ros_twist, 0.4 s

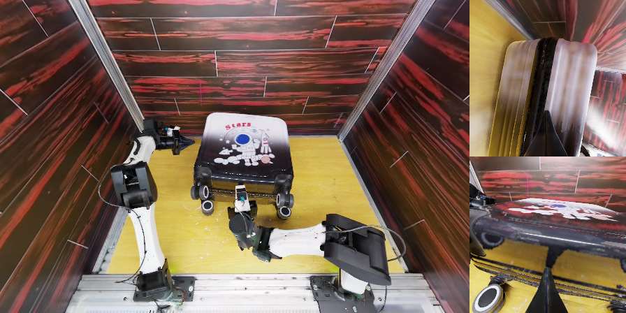R 288 42 166, 99 9 -12, 10 -100 2, 0. L 553 262 167, 36 -87 -34, 16 -30 94, 0. Camera -46 58 797, 63 0 -78, 0 -100 -1

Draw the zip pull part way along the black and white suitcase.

right_twist: {linear: {x: -0.037, y: 0.004, z: 0.019}, angular: {x: 0.00, y: 0.01, z: 0.01}}
right_gripper: {position: 0.000}
left_twist: {linear: {x: 0.000, y: 0.000, z: 0.000}, angular: {x: 0.00, y: 0.00, z: 0.00}}
left_gripper: {position: 0.000}
